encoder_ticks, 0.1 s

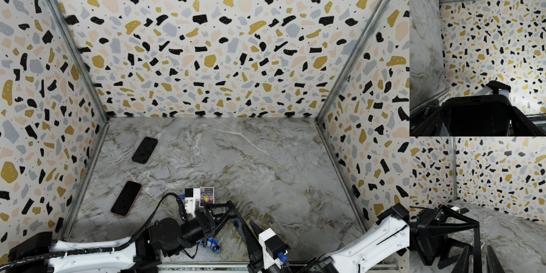R joints 117 54 35 11 89 4, 61 -59 306, 89 45 1, 45 -89 8, 20. L joints -74 55 19 37 -12 -87, 123 -12 253, 47 -88 3, -7 -1 100, 75. Camera -138 62 889, 65 -1 -76, 0 -100 1
3380,2665,2450,2178,3062,2088,20,1212,2671,2267,2464,1916,1064,75

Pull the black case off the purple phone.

3379,2665,2447,2187,3050,2082,18,1213,2671,2267,2512,1917,1063,64
